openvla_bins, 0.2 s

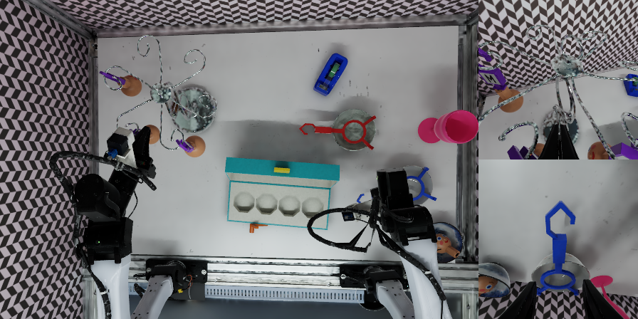R 389 106 916, 28 -8 96, -29 -96 1, 45. L -209 -60 771, 30 -89 34, 95 28 -10, 0. Camera 1071, -10 2 -99

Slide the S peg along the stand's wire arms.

128 128 128 128 128 128 123 124 126 129 129 127 139 0
